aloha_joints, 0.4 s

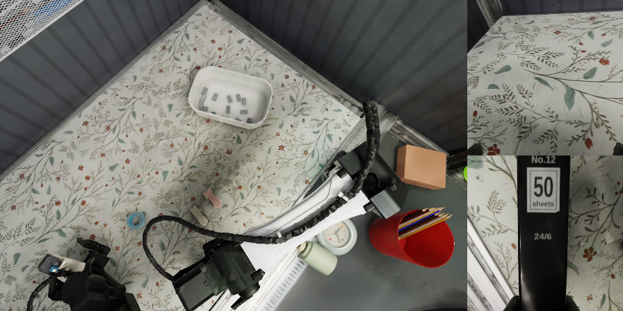R joints 74 108 85 -59 2 6, 111 65 94, 5 13 -99, 92 -39 0, 26. L joints -5 100 26 49 -21 0, 406 327 62, 88 27 -39, 23 -96 -16, 96. Camera 139 -8 760, 18 -21 -96, -76 -65 0
[-0.090, 1.739, 0.455, 0.851, -0.362, 0.003, 1.00, 1.286, 1.877, 1.490, -1.028, 0.027, 0.108, 0.28]

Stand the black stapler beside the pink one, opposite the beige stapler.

[-0.090, 1.739, 0.455, 0.851, -0.362, 0.003, 1.00, 1.280, 1.857, 1.492, -1.029, 0.026, 0.116, 0.22]
